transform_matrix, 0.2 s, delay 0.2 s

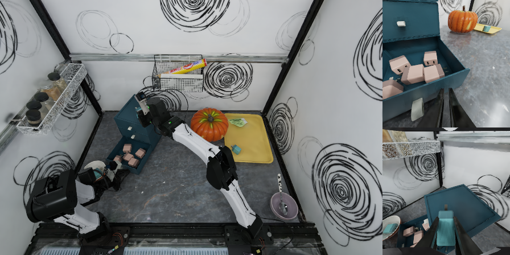R 473 180 291, 65 69 -33, 73 -69 -1, 26. L 279 269 46, 68 -64 -35, -68 -74 4, 10. Camera -122 -52 887, 64 -1 -77, -1 -100 1
right matrix: 0.234 0.727 0.645 0.473 0.228 -0.686 0.691 0.180 0.945 -0.014 -0.327 0.291; gripper: 0.026
left matrix: 0.284 -0.677 0.679 0.279 -0.213 -0.735 -0.643 0.269 0.935 0.037 -0.353 0.046; gripper: 0.010

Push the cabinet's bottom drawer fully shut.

right matrix: 0.240 0.727 0.643 0.475 0.234 -0.686 0.689 0.183 0.942 -0.015 -0.335 0.285; gripper: 0.000
left matrix: 0.280 -0.635 0.720 0.343 -0.211 -0.773 -0.599 0.258 0.936 0.016 -0.350 0.052
